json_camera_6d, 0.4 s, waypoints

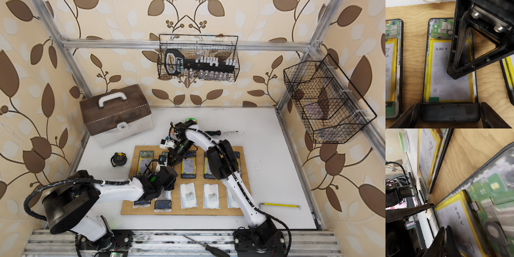R -121 184 946, -61 79 9, 42 22 88, 2. L -135 225 914, 5 -3 100, 99 9 -5, 72. Camera 894, 1 -61 -79
{"right": {"position": [-0.121, 0.184, 0.946], "rotation": [-0.672, -0.576, 0.465, 0.417, 0.225, 0.881], "gripper": 0.002}, "left": {"position": [-0.135, 0.225, 0.914], "rotation": [0.089, -0.995, -0.037, 0.995, 0.090, -0.045], "gripper": 0.072}}

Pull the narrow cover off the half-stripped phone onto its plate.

{"right": {"position": [-0.111, 0.201, 0.968], "rotation": [-0.681, -0.548, 0.486, 0.484, 0.161, 0.860], "gripper": 0.002}, "left": {"position": [-0.135, 0.217, 0.903], "rotation": [0.077, -0.993, -0.086, 0.996, 0.080, -0.043], "gripper": 0.030}}
